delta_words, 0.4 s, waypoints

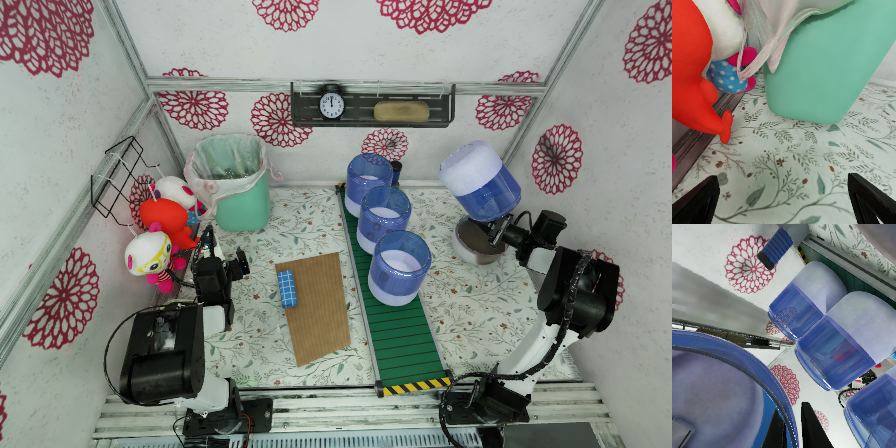R 421 699 585, -78 8 62, -38 72 -58, 9. L -306 769 491, -24 34 91, 96 -5 27, 91. Camera 888, 2 78 62, 100 -2 0

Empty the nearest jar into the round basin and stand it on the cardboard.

R right 4 up 1 away 2 tipaway 0 close 9 L right 0
